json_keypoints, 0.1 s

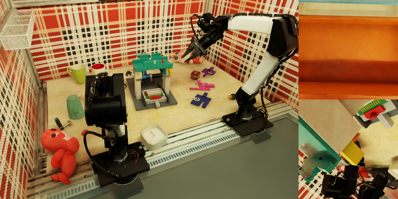R 252 -113 241, 15 76 -63, -71 -36 -61, 17. L 202 273 20, 47 2 -88, 3 -100 -1, 18. Camera -517 394 640, 75 -32 -58, -39 -92 0
{"right": {"points": [233.6, -204.8, 316.3, 265.0, -106.6, 252.2, 239.1, -119.7, 229.9]}, "left": {"points": [145.6, 270.6, 125.2, 203.0, 254.5, 19.4, 201.8, 292.1, 19.7]}}

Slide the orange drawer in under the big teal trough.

{"right": {"points": [244.5, -204.9, 300.2, 274.3, -99.7, 247.6, 248.5, -109.9, 224.9]}, "left": {"points": [141.1, 264.8, 161.9, 200.2, 256.6, 57.3, 199.7, 276.6, 57.3]}}
